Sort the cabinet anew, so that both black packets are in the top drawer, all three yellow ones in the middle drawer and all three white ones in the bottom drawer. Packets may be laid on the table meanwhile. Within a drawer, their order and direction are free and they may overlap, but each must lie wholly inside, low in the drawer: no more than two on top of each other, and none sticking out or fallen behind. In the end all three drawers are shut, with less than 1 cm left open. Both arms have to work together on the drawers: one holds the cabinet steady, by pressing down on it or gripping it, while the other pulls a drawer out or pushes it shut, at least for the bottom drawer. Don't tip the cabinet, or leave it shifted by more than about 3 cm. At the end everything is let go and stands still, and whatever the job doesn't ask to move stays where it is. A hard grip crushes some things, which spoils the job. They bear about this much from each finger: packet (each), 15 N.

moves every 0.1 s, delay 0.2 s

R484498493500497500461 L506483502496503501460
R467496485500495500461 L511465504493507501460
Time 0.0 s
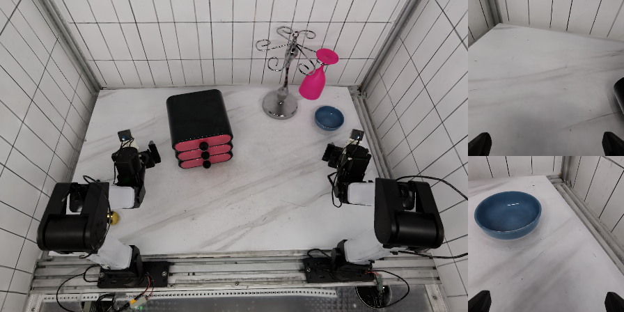C559 R599699380528542586595497470093 L418696375478538590596493526093

R445492475500491501480 L520437509489512502460
R434488469501490501500 L526421511486516503469
R433489465500491501500 L538432508478520504479
R435494462498493501500 L547452502469522505493
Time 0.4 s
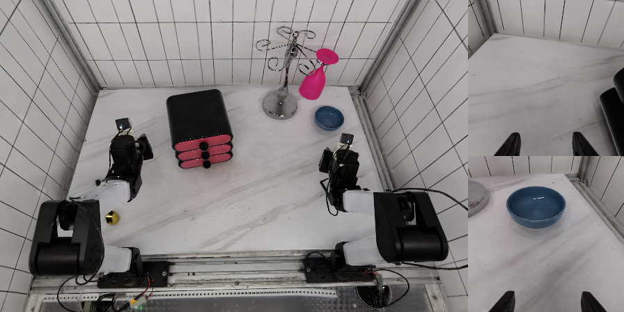C559 R585697375519542589598498480055 L420681379483539590598494521037

R438498461497495500500 L561481500463524506500
R441500460496496499500 L569498501461524507500
R444500461496497498500 L568519499462522507500
R445496464498498498500 L562527497466519507500
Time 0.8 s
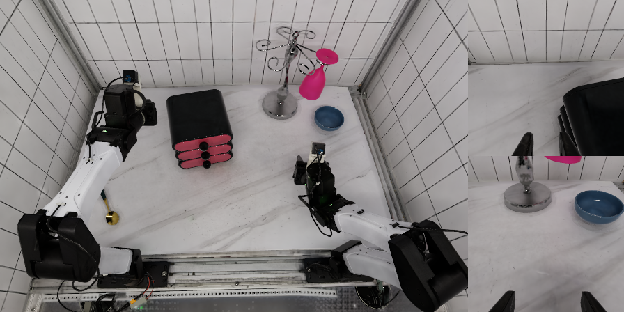C559 R558692363500540592600501499054 L436653388501552586600499500023

R441490470501499499500 L548527494473515506500
R439491473502499500500 L539521495479512505500
R438496478502500500500 L527514494485509504500
R437499481503500500500 L519508496489507503500
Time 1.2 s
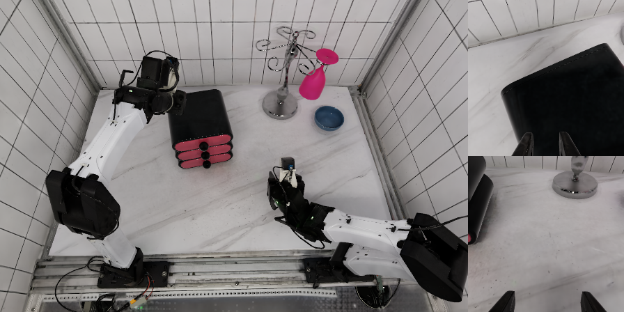C559 R534692349487543590599500514054 L457658393514574565598500479023

R434502488505500501500 L509505495493504502500
R432505491506499501500 L504503496495502501500
R438507497507499502500 L501502496497501501500
R441505501507499503500 L502500498
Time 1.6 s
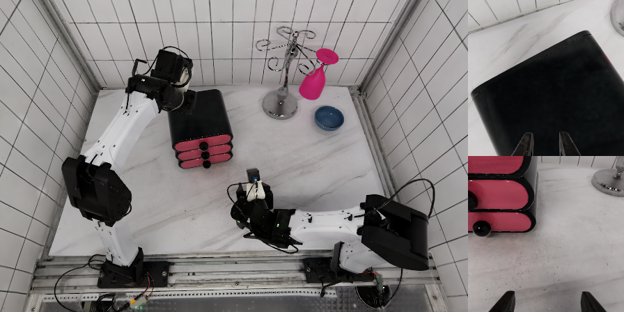C559 R510695341481543588598499522054 L463660393516581557596499473023

R451502504507500504500 L502499500
R457500504507500504500 L502499500
R470499503506501503500 L502499500
R478499502505501501500
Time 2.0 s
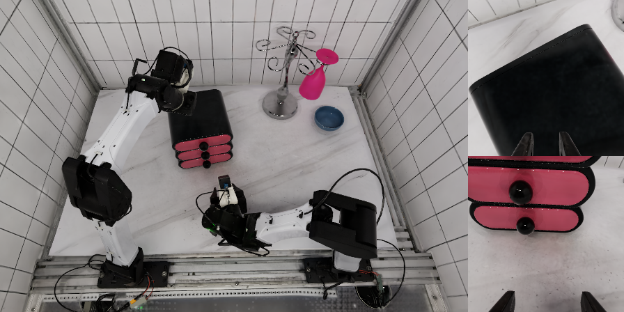C559 R491700340477540589597499526054 L463661392516582555596499473023

R488497502505501500500
R493495501504502500500
R497495501504502499500
R498496500503502499500
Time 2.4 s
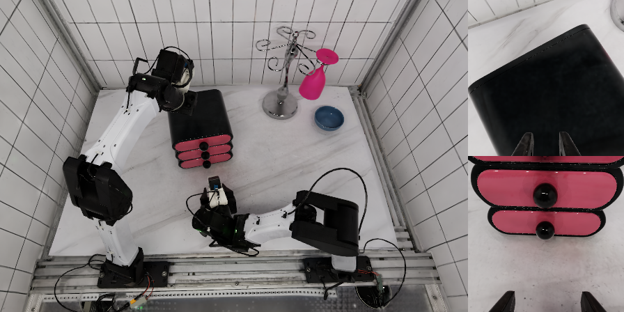C559 R484701340475537589596502527054 L464661392516582555596499473023

R498497500503502499500
R498497500503502499500
R498498500502501499500
hold
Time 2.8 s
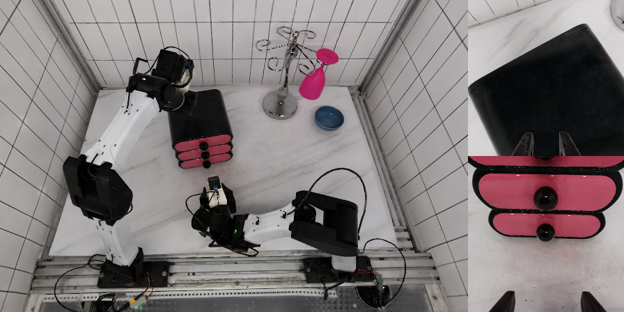C559 R484700340475536590597501526054 L464661392516582555596499473023

hold
hold
hold
hold
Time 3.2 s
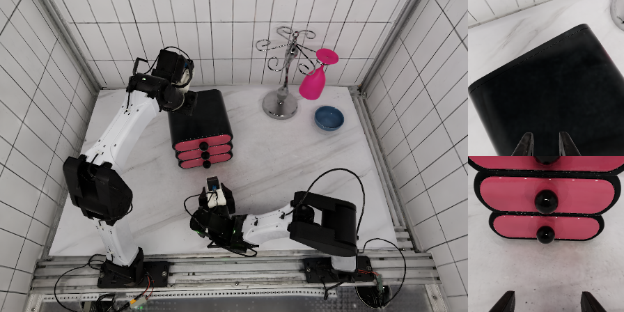C559 R484699340476535591597500525054 L464661392516582555596499473023

R493503515504501504500 L499506508
R487505530508502508500 L498513516502499499500
R485514544510502506500 L498520516
R489516553510503504500 L498524513
R490510549509502503500 L495523507500498500500
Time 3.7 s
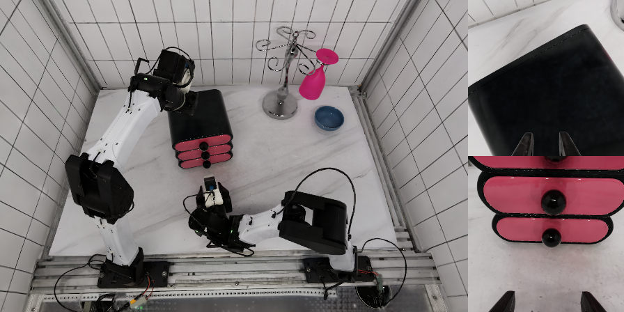C559 R481703343476531592597501525054 L464662394517582555596499472023

R489505540506499503500 L495520504
R488500531504498502500 L495511504
R489499528502497502500 L495508503
R492500524501497501500 L495504502
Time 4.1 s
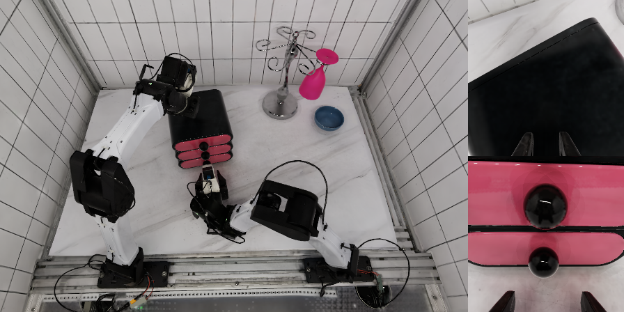C559 R479709358481524595598499520054 L464668395517582554596499472023

R495503521 L495503502
R497504514 L494504501
R497503508499497500500 L494504501
R498502504499497501500 L495503500
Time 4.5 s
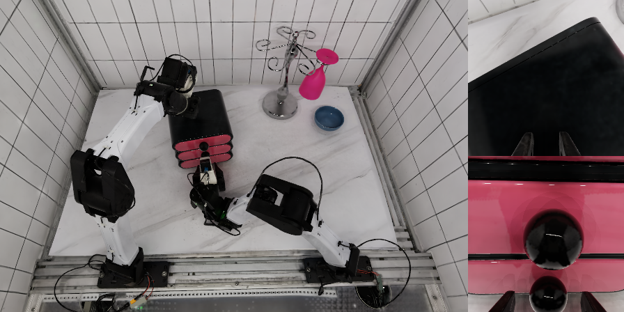C559 R476709365481522596598499520054 L464669395517582555596499472023

R498502503 L496501499
R498502503 L497501498
R498502503 L497502496
R500502503 L498502496
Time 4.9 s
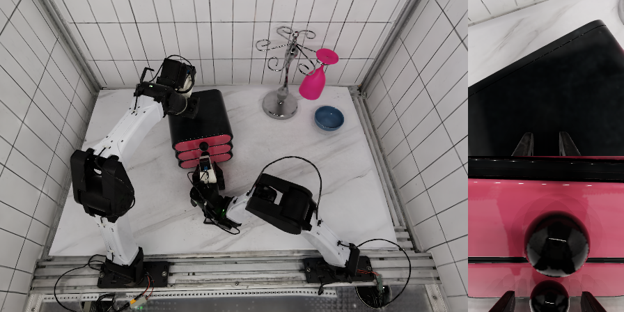C559 R476709365480522595598499521054 L464670397517581556596499473023

R500502503 L498502496
L498502496
L498502496
L498502496
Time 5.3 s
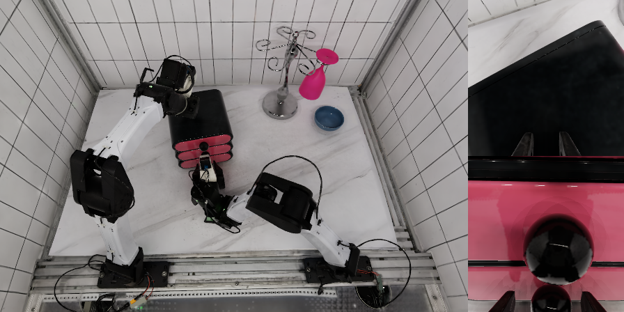C559 R476709366478522595597500522054 L464670396517581557596499473023

L499501496
L499502497
L500501498
L500501498
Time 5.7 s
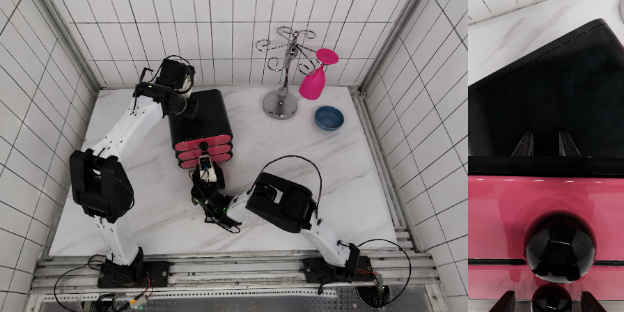C559 R475710366478523595597500523054 L463670396517581556596499473023

L501501499
L500501499
hold
L500503499
L500505498
L500507497
L500507497
L500508498
L500510498
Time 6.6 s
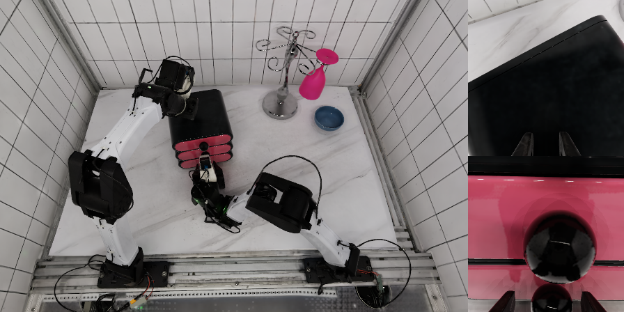C559 R475710366478523595597500523054 L463670395517581556596499473023

L500511498
L500513497
L500515497497500501500
L499516496497500501500
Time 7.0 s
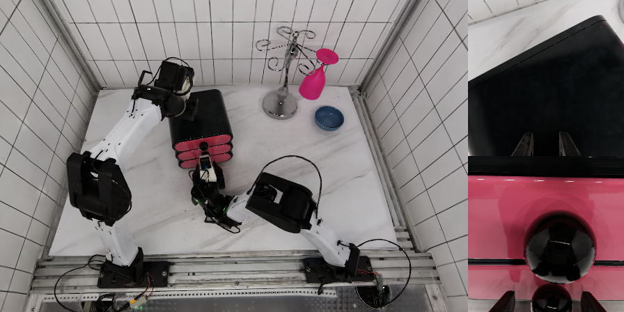C559 R475710366478523595597500523054 L463670395517580557596499473023

L499518495496500501500
L499519495496500501500
L499520495496500502500
L499521495495500502500
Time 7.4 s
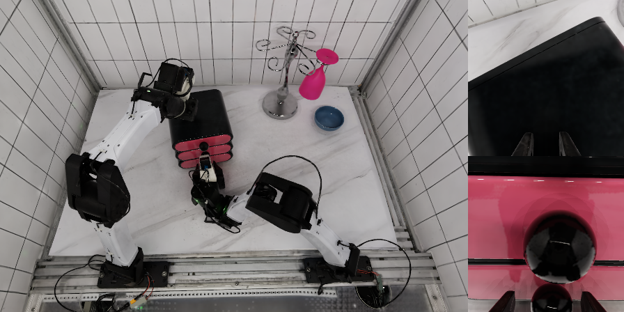C559 R475710366478523595597500523054 L463670395517579559596499473023

L499523494495501502500
L499524493494501502500
L499524493494500502500
R502500500500500500495 L498524494493500502500
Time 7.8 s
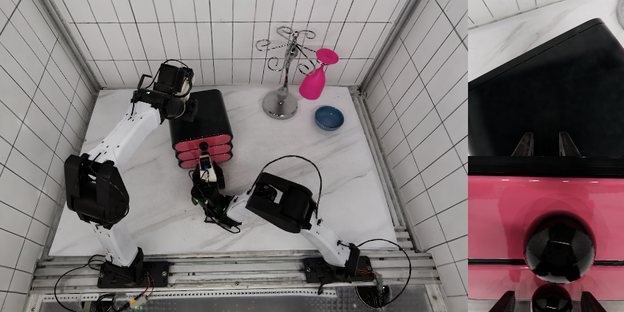C559 R475710366478523595597500523054 L463670395518578560596499473023

R503499500500500500495 L498524494493500503500
R503500500500500500490 L499524493493500503500
R503500500500500500490 L499524494493500502500
R503500500500500500490 L499524494493501502500
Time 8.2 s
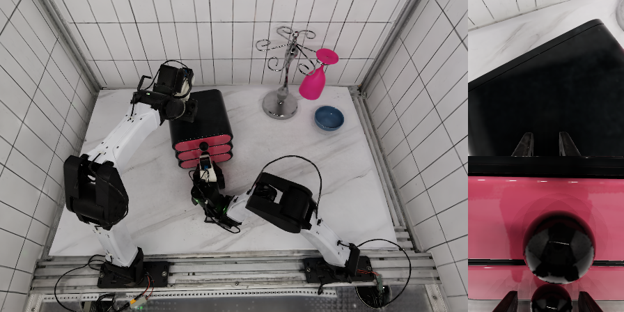C559 R475710366478522595597500523048 L463670395518577561596499473023

R503500500500500499490 L499524493493501502500
R503500500500500499490 L498524493493500503500
R502500500500500499490 L498524494493500503500
R503500485498499500490 L498524494493500503500
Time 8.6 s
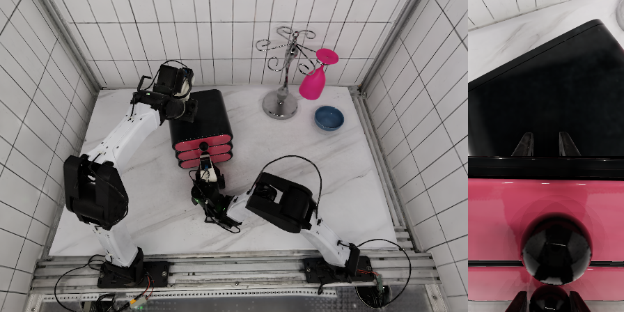C559 R476709367479522595598500522033 L463670395518577561596499473023

R504500471497499499490 L499524493493501503500
R509500456496500499495 L499524493493501503500
R509500447496500499495 L498524494493500503500
R510500444496500499495 L499524494493500503500
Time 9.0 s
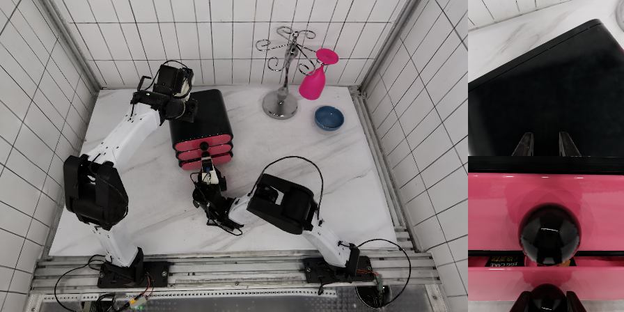C559 R478710363479522595598500522030 L463670395518577561596499473023

R509500443496500499505 L498524494493500503500
R508500445497500499500 L498524494493500503500
R508500446497500499500 L499524493493501503500
R507499453 L499524494493501502500
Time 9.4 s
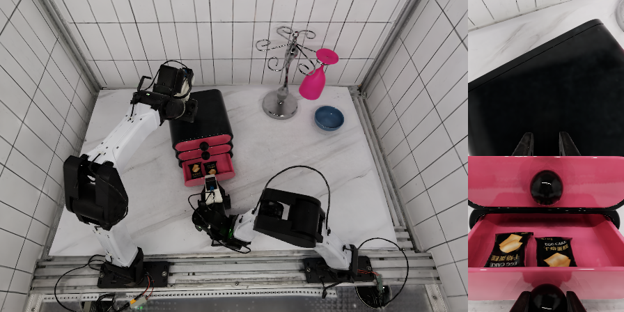C559 R482710344479525595598500521030 L463670395518577561596499473023

R506499459 L499524494493501502500
R505499469 L499524494493500503500
R504499476 L498524494493500503500
R502499484 L499524494493500503500
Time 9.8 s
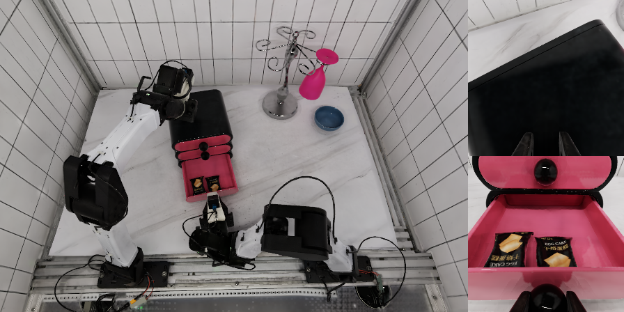C559 R484710333480525595598500521030 L463670395518577561596499473023

R501499490 L499524494493501502500
R500499494 L499524494493501502500
R500499495 L499524494493501502500
R500499495 L499524494493500503500
